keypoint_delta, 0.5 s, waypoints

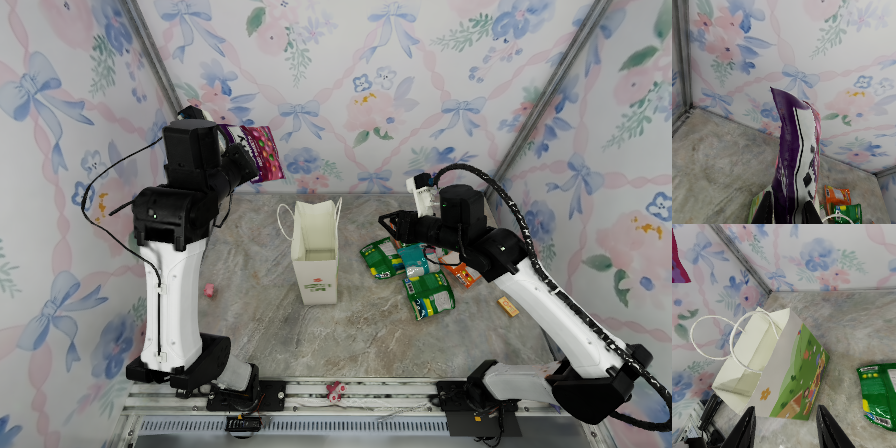R 130 521 428, -66 44 61, 74 50 44, 43. L -192 375 471, 4 37 93, 89 -43 14, 19. Camera 887, 1 78 62, 100 -1 0

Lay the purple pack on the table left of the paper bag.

R562607502564607477598575454 L426580524479485507519510496
